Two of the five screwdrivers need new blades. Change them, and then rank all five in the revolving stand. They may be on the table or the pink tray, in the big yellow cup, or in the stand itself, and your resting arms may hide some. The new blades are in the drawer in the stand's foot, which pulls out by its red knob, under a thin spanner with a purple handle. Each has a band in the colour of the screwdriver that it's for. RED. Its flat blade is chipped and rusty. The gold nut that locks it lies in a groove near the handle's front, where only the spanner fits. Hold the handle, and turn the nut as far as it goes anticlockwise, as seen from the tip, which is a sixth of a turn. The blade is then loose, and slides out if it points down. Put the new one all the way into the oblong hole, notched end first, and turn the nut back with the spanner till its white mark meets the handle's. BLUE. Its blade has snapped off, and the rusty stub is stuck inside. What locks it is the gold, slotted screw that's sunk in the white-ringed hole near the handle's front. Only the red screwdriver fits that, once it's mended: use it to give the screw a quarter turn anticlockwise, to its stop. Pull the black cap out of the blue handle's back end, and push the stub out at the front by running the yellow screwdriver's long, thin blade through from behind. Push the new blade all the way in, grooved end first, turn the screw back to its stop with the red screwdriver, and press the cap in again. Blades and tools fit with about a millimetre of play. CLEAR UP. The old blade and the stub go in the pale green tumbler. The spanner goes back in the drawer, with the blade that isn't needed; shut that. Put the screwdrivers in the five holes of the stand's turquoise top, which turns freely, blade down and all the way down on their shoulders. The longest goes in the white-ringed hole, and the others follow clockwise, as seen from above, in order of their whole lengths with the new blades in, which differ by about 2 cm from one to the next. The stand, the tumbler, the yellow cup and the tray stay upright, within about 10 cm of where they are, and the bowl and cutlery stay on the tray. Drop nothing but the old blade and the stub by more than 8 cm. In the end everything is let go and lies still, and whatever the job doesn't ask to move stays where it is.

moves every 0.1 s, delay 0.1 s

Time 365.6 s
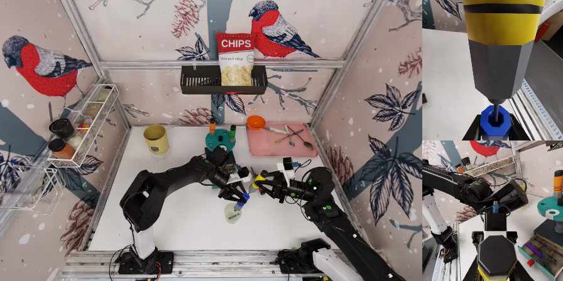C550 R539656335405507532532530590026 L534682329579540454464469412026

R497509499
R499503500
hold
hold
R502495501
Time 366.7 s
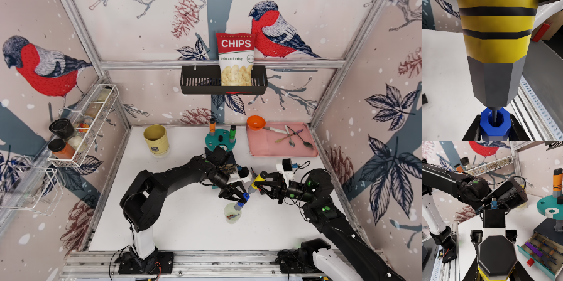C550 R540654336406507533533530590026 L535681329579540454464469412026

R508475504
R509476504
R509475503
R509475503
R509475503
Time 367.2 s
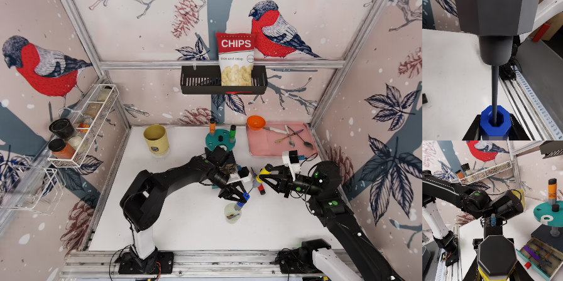C550 R543646338406507533533530589026 L534682329579540454464469412026

R508475503
R508475503
R508477501
R509478502
R507484500
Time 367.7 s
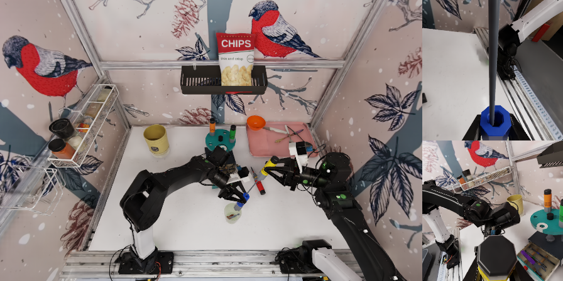C550 R546638340406506533534529589026 L534682329579540454465468412026

R504490499
R501496497
R501497498
R501496498
R501496498
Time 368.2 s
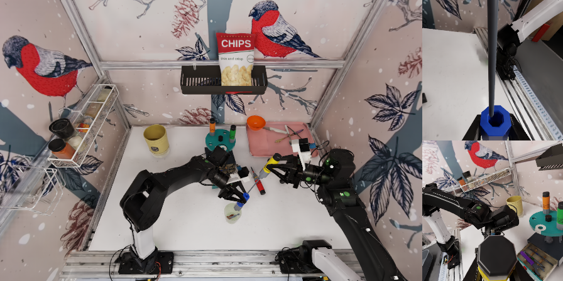C550 R547636340406507533533530589026 L534682329579540454465468412026

R501496499
R501497499
hold
hold
hold
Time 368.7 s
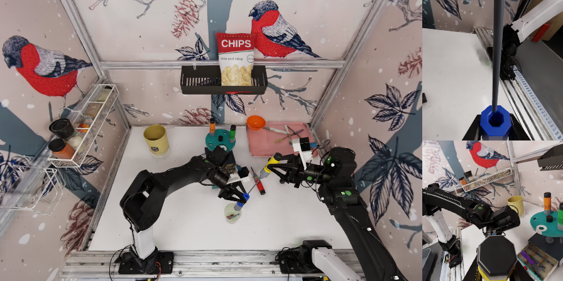C550 R547635340405507532532530590026 L534682329579540454465468412026

hold
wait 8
R504490509500506496490 L492496512497493502490
R509480518501513493490 L484492525494485504490
R509482518501512493490 L485492523494486504490
R501493526499514492490 L482489524494484504490
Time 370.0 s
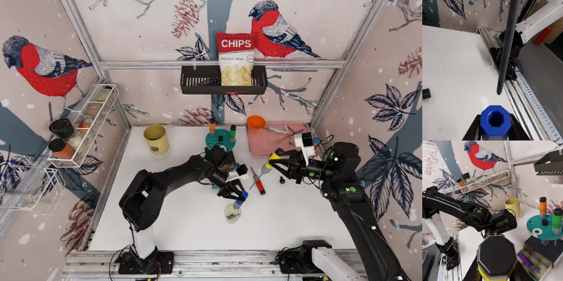C550 R549627343408508538539524589026 L532681334582539459473463411026

R492505534496514491490 L484488522494484504490
R488505537496514491490 L484490521494485505490
R485504541498514491490 L482491524494484505490
R484506542499515490490 L481494526494483506490
R482501539502513491490 L481495525494483506490
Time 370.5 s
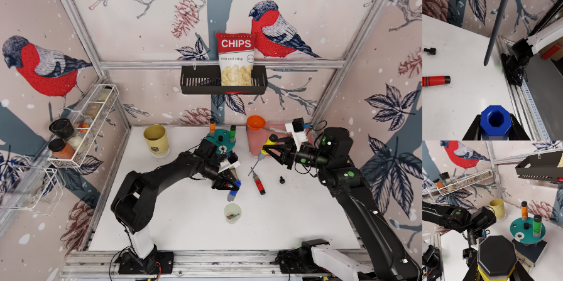C550 R543627355415519549552522582026 L526677342587539470490454412026

R480501540502513491490 L480496524493482506490
R479503541502513491490 L479499524492482506490
R478504539502512492490 L479500523493482506490
R477505538503511492490 L478502524492482505490
R476504537503511492490 L478503523492482505490
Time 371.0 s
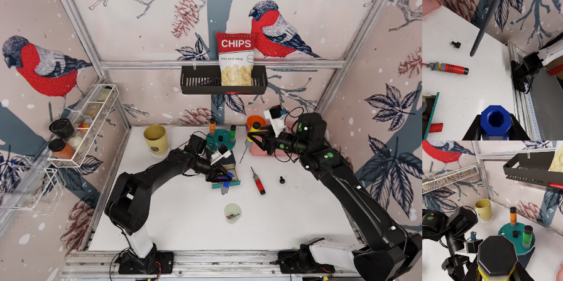C550 R534627368422526557562516577026 L519676350589540481508445417026

R475502536504510493490 L478503523493482504490
R474501535504509494490 L474505525491480504490
R475502534504509494490 L471506528490478504490
R473502533504508494490 L467509530488476503490
R473502532504507494490 L466510530488476503490
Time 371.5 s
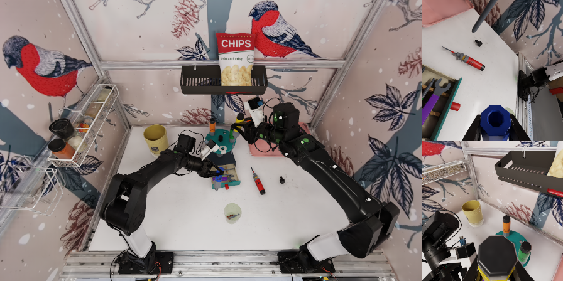C550 R521629382430531564569508572026 L509679360591542497529432432026

R473505530504507494490 L465513528487476502490
R473507529503507494490 L465513527487476501490
R481516521502506495490 L464514525487476500490
R489523513501504496490 L463515525488475500490
R497518506501503498490 L463515523488475499490
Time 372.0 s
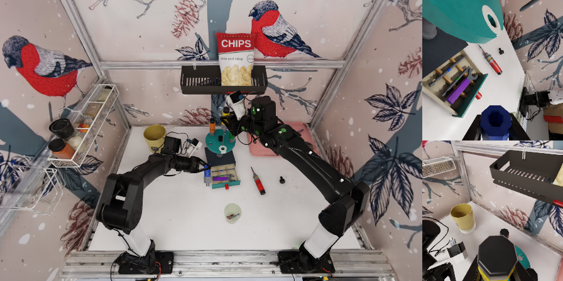C550 R512632392435535568573502568026 L495686368589543513545420459026

R498511504502502499490 L462515523488475498490
R497503502503502500490 L461515521489475497490
R497501502503501501490 L461515521489476497490
R497502502 L461516518489476496490
R496503501 L461517517489476495490
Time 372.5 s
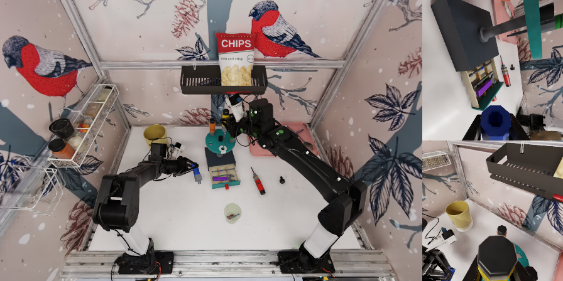C550 R512635393437535569574501567026 L480693374585543530548413489026

R497501500 L460519514489475494490
R497499500 L459519513489475493490
R498499499 L459517512491475491490
L459515512492475490490
L460512509493475489490
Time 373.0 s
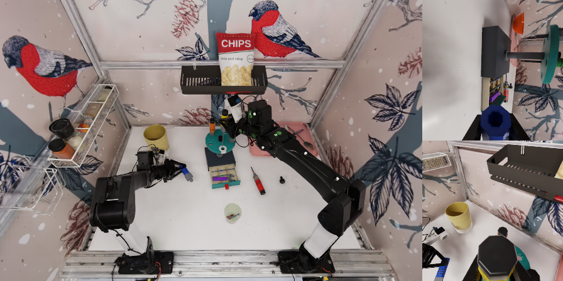C550 R511635393437534570574501567026 L465700376578540548537408516026

L460508508494476488490
L461499506497476486490
L461494504499477485490
L465483501503479483490
L470475500507482484490
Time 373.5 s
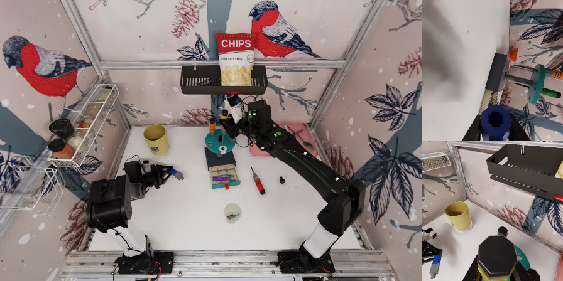C550 R511635393437534570574501567026 L451702375568531566512406531026

L477473500508486487490
L483471500510490490490
L487471500510493492490
L489473499509494494490
L490477499508494496490
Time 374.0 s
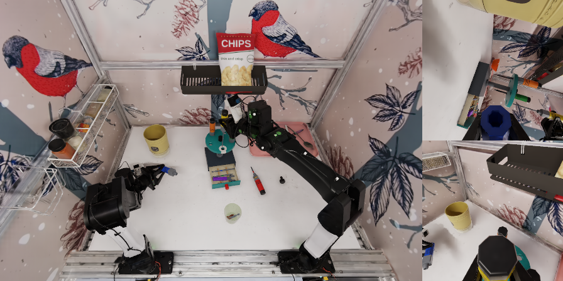C550 R511635393437534570574501567026 L445695374563517576494404526026

L492480499507495497490
L492482499507495498490
L492482499507495498490
L492482499507495498490
L492483499506495498490
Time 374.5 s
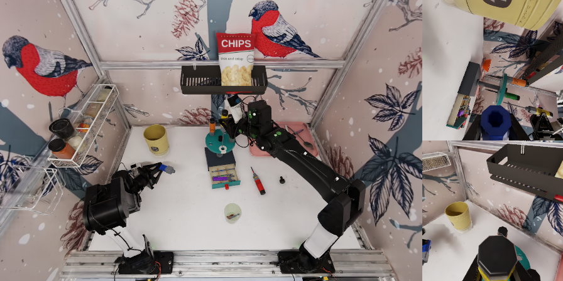C550 R511635393437534570574501567026 L443691374562511578489403522026

L493486499506495499490
L494490500505495500490
L495492500504496501490
L495494501503496501490
L495495501503496501490
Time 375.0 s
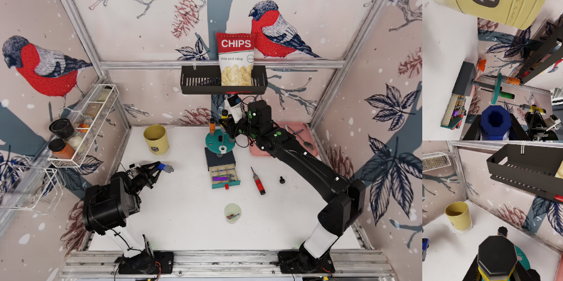C550 R511635393437534570574501567026 L443688373561507579487403519026

L494495501503496501490
L495495501503496501490
L495496501502496501490
L497497501501497501490
L498498501
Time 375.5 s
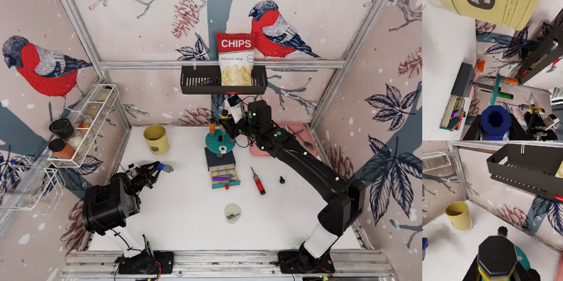C550 R511635393437534570574501567026 L442687373560506580487402517026

hold
L499502501
L500502500
L500502500
L500502500
L500502500
L500502500
hold
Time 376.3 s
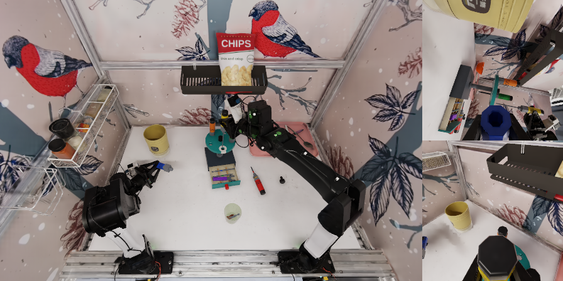C550 R511635393437534570574501567026 L441687373559506581487402516026

hold
hold
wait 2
R501504501500501499490
R502509502
R502513502
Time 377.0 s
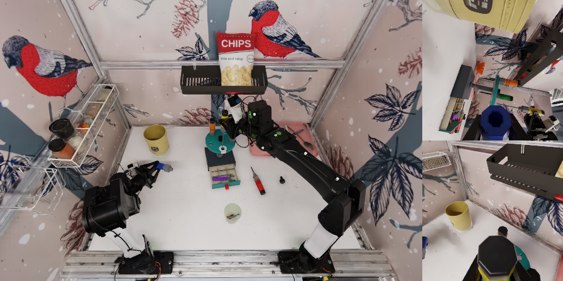C550 R512636393437535570574501567026 L441687373558506581487402516026

R502514503
R501513505
R501515505
R502520505
R502523505
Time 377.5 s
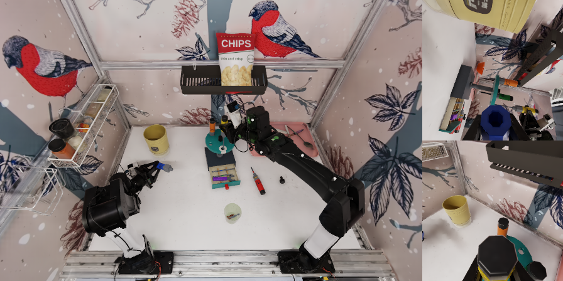C550 R512644392438537569575500567026 L441687373558506581487402516026

R502523505503501501490
R502522505503501502490
R502520505503501502490
R501516505503501502490
R501512505503501503490
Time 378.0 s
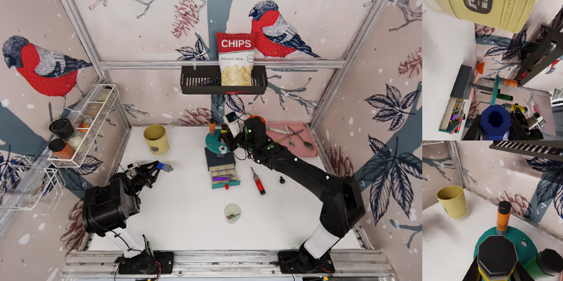C550 R512656392438537569575499567026 L441687373558506581487402516026

R501506506503501503490
R501505506502501503490
R501503506502501502490
R501506506
R501509506
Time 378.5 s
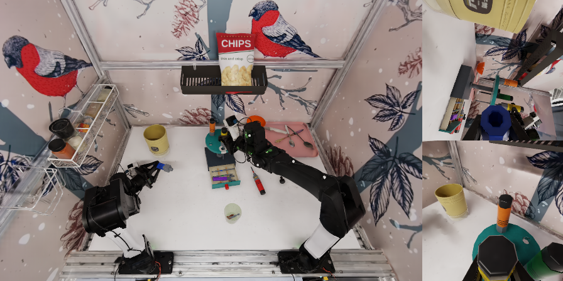C550 R512659392438536570575499567026 L441687373558506581487402516026

R501510506
R500510506
R500508506
R500506507
R501506507
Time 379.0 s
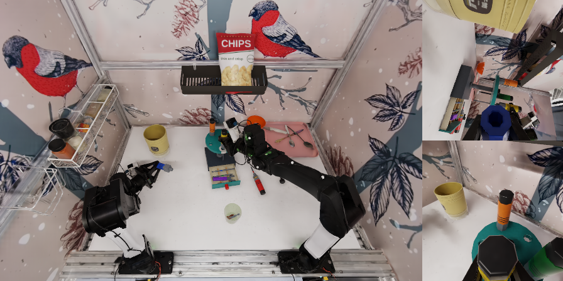C550 R512661392438535570575499567026 L441687373558506581487402516026

R501505507
R501506507
R501506506
R500507505
R500508504
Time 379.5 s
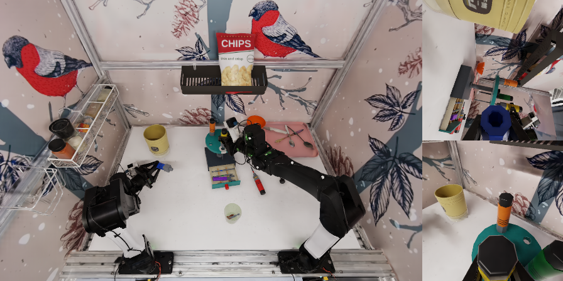C550 R512660392438533571575499566026 L441687373558506581487402516026

R500508504
R501506503
R501502501
hold
hold
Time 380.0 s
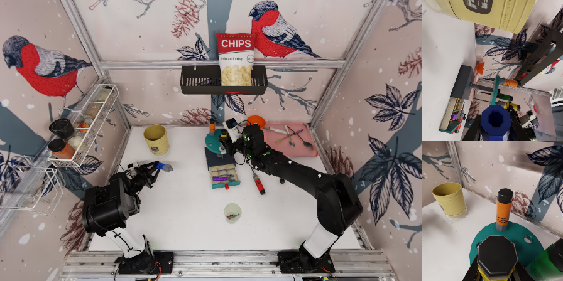C550 R512663393438534571575499566026 L441687373558506581487402516026

hold
R500502500
R500506499
R500509499
R500510500
R500507501
R499507501
R499509501
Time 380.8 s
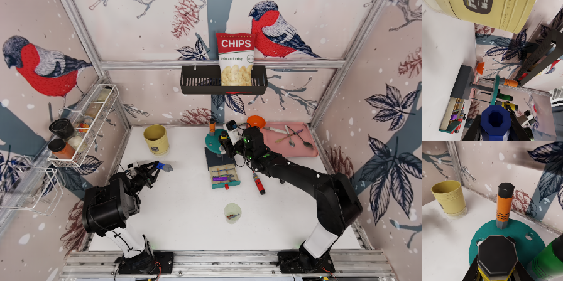C550 R512665393438534571575499566026 L441687373558506581487402516026

R499509501
R499506501
R500503501
hold
hold
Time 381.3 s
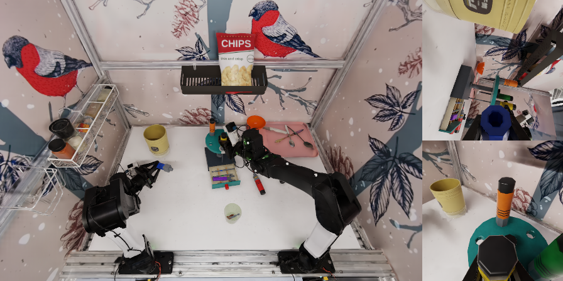C550 R512667393438534571575499566026 L441687373558506581487402516026

hold
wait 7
R506501501
R513501502
R519501505
R522501508
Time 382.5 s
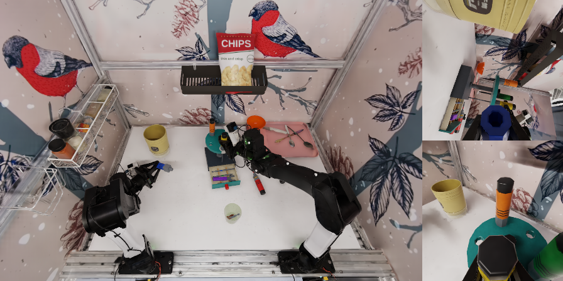C550 R513667393436533569573501568026 L441687373558506581487402516026

R525501512
R526501516500503498490
R522501514501504497490
R517501514501503497490
R509501511500501497490
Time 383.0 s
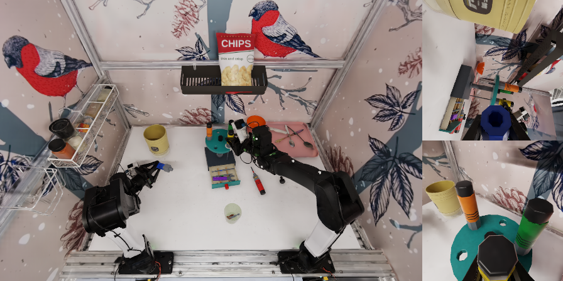C550 R521667398437532570575502566026 L441687373558506581487402516026

R506501511
R506501509
R504501508
R502501507
R502501509
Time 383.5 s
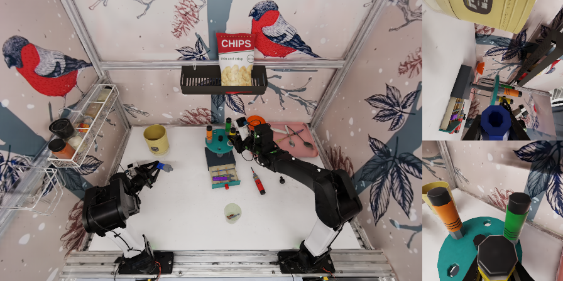C550 R522667401437532571575501566026 L441687373558506581487402516026

R502501510
R501501508
R500501505
R499501502
hold
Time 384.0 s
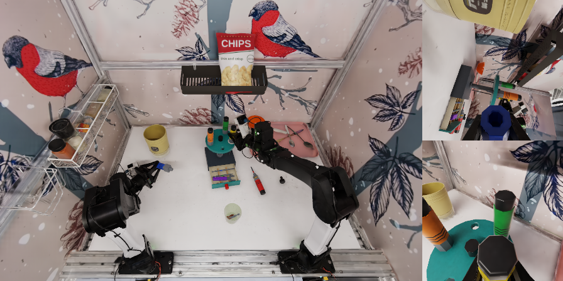C550 R523667404438532572576501565026 L441687373558506581487402516026

hold
hold
hold
hold
hold
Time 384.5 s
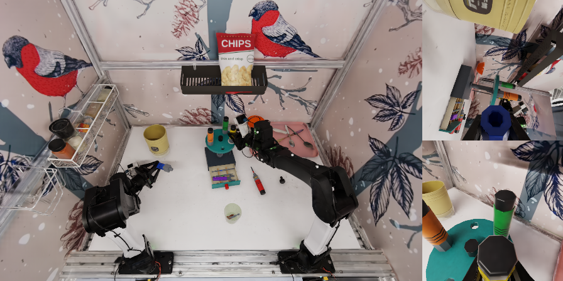C550 R523668404438534571575500566026 L441687373558506581487402516026

hold
hold
R500500500500500500540
R500500500500500500540
R500500500500500500533
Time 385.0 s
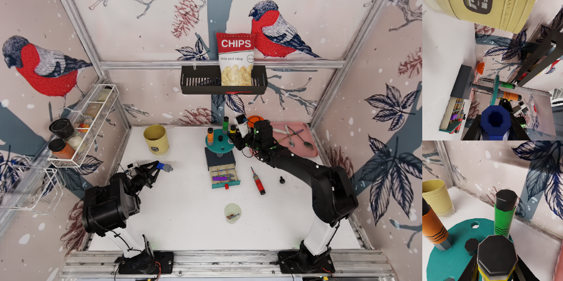C550 R523668404438535570575500566064 L441687373558506581487402516026

hold
R500497500
R500498500
R500498500
R500498500
R500498500
R505495494
R511492488
R516490482
R519485477
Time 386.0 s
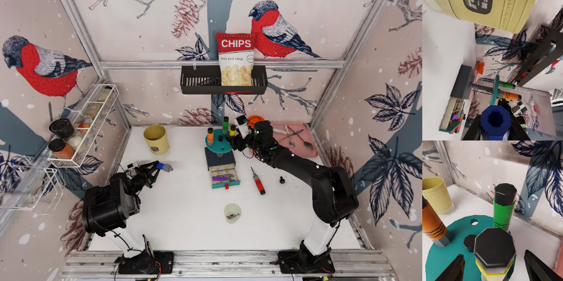C550 R525670403439536570575501566065 L441687373558506581487402516026

R522479470503499500500
R525480465502498499500
R519488471
R513502472500493492460
R507517470499489486460
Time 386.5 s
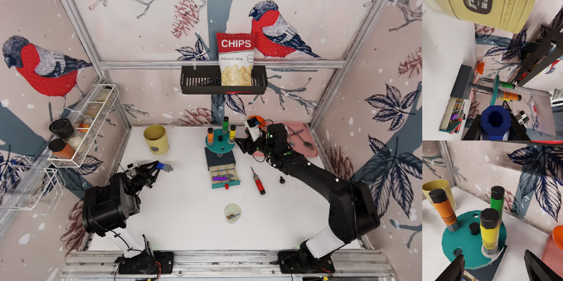C550 R533661394438532571575497567047 L441687373558506581487402516026

R505531467498485481470
R504533466499483479491
R500532468500482478495
R498532469501481478500
R497533471501481478500
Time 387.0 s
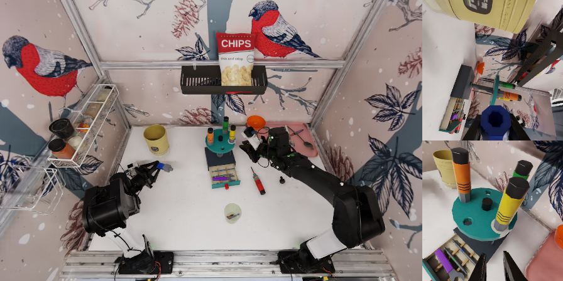C550 R534670387436546561561482577018 L441687373558506581487402516026

R497534473500481478500
R494536474500480477500
R491538476499480477500
R490538481499480477500
R491536485500481477500
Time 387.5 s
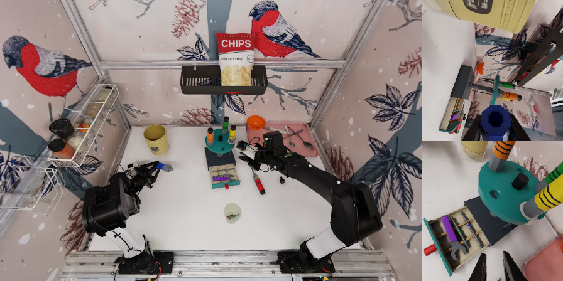C550 R532683380438563546533467589017 L441687373558506581487402516026

R492535488501482477500
R492535489501482476500
R492536491501483476500
R491537493501483476500
R493536496500484478500
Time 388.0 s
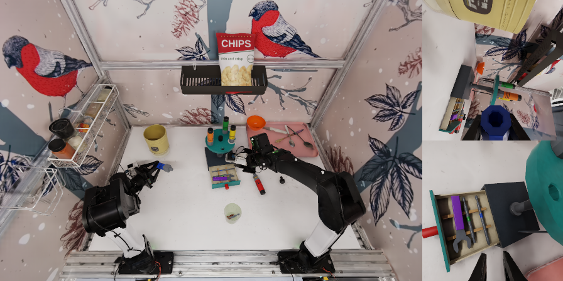C550 R527695379447577536503459591017 L441687373558506581487402516026

R494534498500486480500
R496529499500489483500
R499520496499493487500
R501516497498496491500
R502513499498498494500
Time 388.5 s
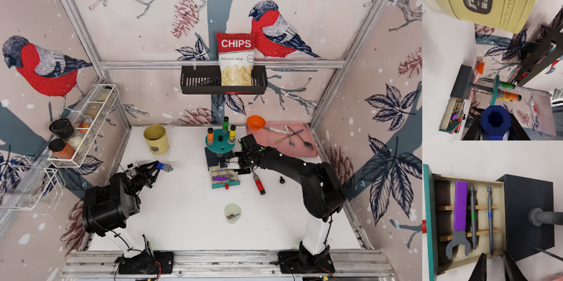C550 R525704381456584531484458590017 L441687373558506581487402516026

R502513501498499496500
R502514500497499496500
R502512502498499497500
R500510503
R500509503
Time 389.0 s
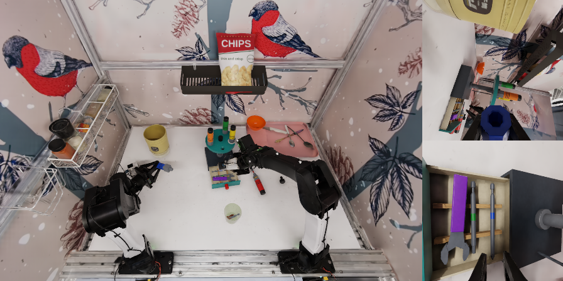C550 R524708382457585530482460590017 L441687373558506581487402516026

R501508503
R501506501
R502504500
R502503498
R502503498
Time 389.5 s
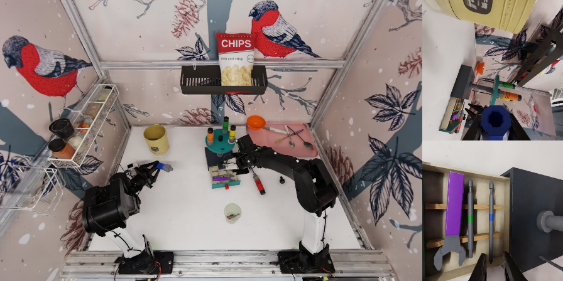C550 R524709383457585530481459589017 L441687373558506581487402516026

R503503498
R502503498
R502503498
R503503497
R502503497
R502502498
R501501499
hold
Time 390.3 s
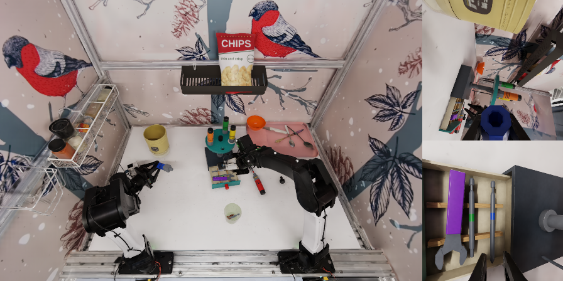C550 R524710383458586529481461590017 L441687373558506581487402516026

hold
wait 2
R499505502
R499509504
R498513506
R497512507
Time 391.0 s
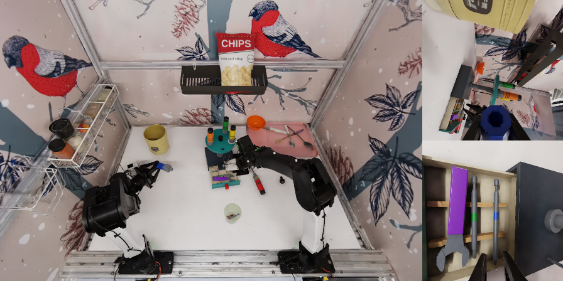C550 R525713383459587527481463591017 L441687373558506581487402516026

R497507507
R496504507
R497503507
R497504507
R497505507
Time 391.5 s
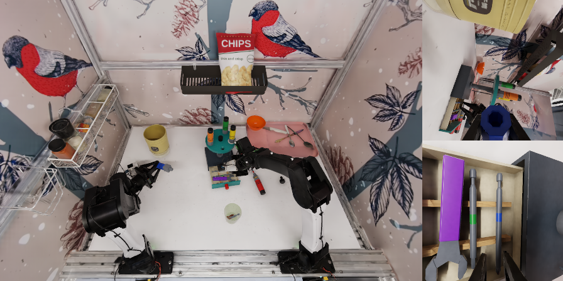C550 R524716384460587527481463591017 L441687373558506581487402516026

R497505507
R496504507
R496501506
R497499504
R497499503
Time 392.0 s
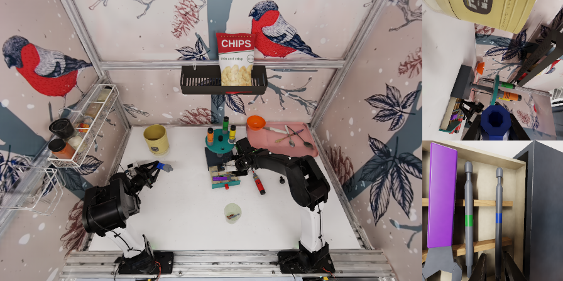C550 R524718385460587528481462591017 L441687373558506581487402516026

R497500502
R497500502
R497499502
R498500501
hold
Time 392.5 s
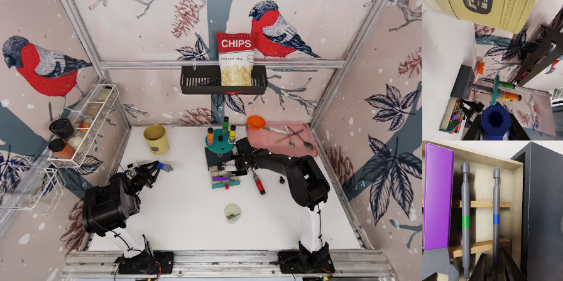C550 R524718386459587529481461590017 L441687373558506581487402516026

hold
hold
R500501498
R500502498
R500502498
R500502498499500499483
